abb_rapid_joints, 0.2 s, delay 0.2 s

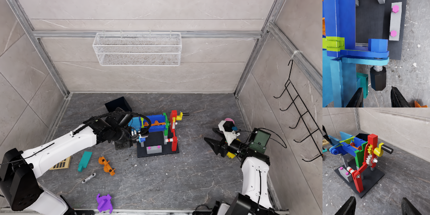R joints -30 65 39 -23 -71 -48, 287 -287 217, 65 72 -25, 74 -67 0, 60. L joints -39 91 72 -46 -2 44, 299 71 152, 35 -25 -91, -93 -18 -31, 38. Camera -115 -77 873, 65 1 -76, 1 -100 0
T_ROB_R: MoveAbsJ [-29.8,65.0,38.8,-23.5,-71.0,-48.2], vmax, fine, tool0;
T_ROB_R: g_MoveTo 60.0;
T_ROB_L: MoveAbsJ [-38.9,91.1,72.1,-46.3,-1.6,44.1], vmax, fine, tool0;
T_ROB_L: g_MoveTo 38.1;

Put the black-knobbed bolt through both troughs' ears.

T_ROB_R: g_MoveTo 60.2;
T_ROB_L: MoveAbsJ [-39.1,91.6,69.9,-43.0,-1.3,42.6], vmax, fine, tool0;
T_ROB_L: g_MoveTo 38.3;
